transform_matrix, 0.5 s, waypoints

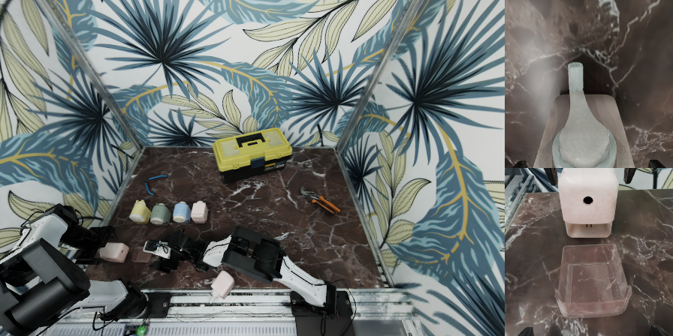R 155 289 26, 4 92 -39, 100 -4 0, 76. L 162 445 69, 1 -10 -99, 100 -3 1, 77. Camera -42 -63 801, 62 -2 -78, -1 -100 1
right matrix: 0.014 0.999 0.039 0.155 0.389 -0.042 0.920 0.289 0.921 0.003 -0.389 0.026; gripper: 0.076
left matrix: 0.036 0.999 0.009 0.162 0.994 -0.035 -0.101 0.445 -0.101 0.013 -0.995 0.069; gripper: 0.077

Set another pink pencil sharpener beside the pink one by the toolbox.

right matrix: 0.016 0.999 0.042 0.155 0.389 -0.045 0.920 0.289 0.921 0.002 -0.389 0.026; gripper: 0.077
left matrix: 0.041 0.999 -0.003 0.160 0.993 -0.041 -0.111 0.439 -0.111 0.001 -0.994 0.059; gripper: 0.073
